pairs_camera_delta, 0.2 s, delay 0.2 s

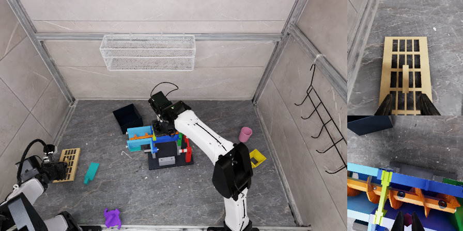R -48 65 836, -20 29 93, 94 -20 26, 11. L -510 229 868, -9 -7 99, 99 -10 8, 35. Camera 873, 0 -65 -76

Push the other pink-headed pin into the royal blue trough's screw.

R: position x=-15 y=-19 z=+8 rotation rx=+1.9 ry=-2.7 rz=+1.6 grip=-11 | L: grip=-1
